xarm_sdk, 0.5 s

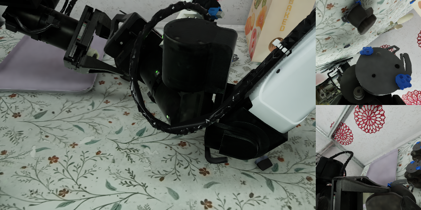R 266 62 206, 92 38 3, 29 -64 -71, 82. L 295 94 153, -5 -91 -40, 74 -31 60, 54. Camera -141 37 413, 76 -2 -65, -1 -100 3
right.set_servo_cartesian([265.6, 62.2, 206.2, -87.2, -44.4, -69.5])
right.set_gripper_position(752)
left.set_servo_cartesian([295.1, 94.1, 153.0, 124.0, 43.9, 21.6])
left.set_gripper_position(496)

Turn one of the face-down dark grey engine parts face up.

right.set_servo_cartesian([243.5, 39.2, 155.6, -105.2, -65.7, -37.9])
right.set_gripper_position(755)
left.set_servo_cartesian([287.1, 100.9, 147.3, 118.7, 16.0, 8.3])
left.set_gripper_position(119)
